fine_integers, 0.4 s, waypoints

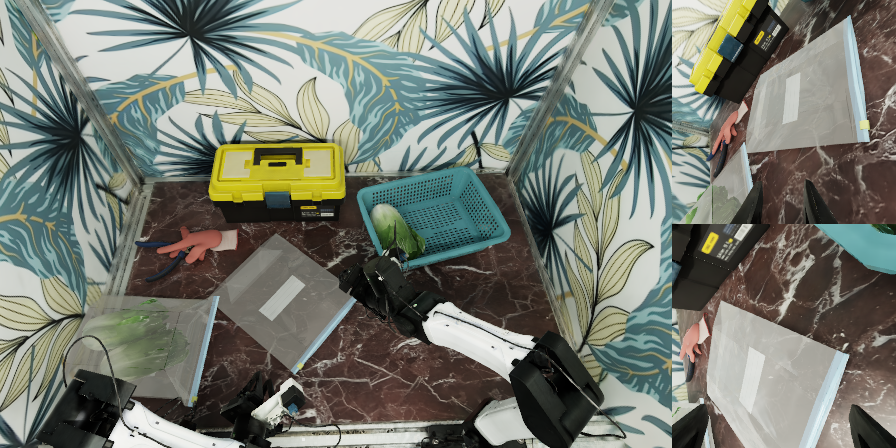R 318 -65 121, 59 40 -70, -28 -71 -64, 93. L 106 135 146, 91 -11 -40, -38 -60 -70, 27. Camera -97 2 996, 56 -2 -83, -3 -100 1
31799,-6500,12077,-23701,6378,-6701,9313,10564,13534,14594,-20542,11182,-14152,2685

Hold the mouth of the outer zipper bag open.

44234,-14569,14266,-25342,25,-7430,9438,14678,7645,11559,-20055,12042,-14055,2808
